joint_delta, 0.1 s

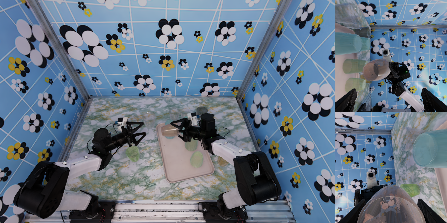R joints 15 86 42 21 -49 71, 343 -79 185, 38 89 -26, -9 -24 -97, 71. L joints -19 80 26 55 41 -90, 311 81 222, 49 -87 0, 0 0 100, 91. Camera -112 -50 876, 63 1 -77, 0 -100 -1

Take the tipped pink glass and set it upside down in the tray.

R545493463683542612459 L500500500500500500501
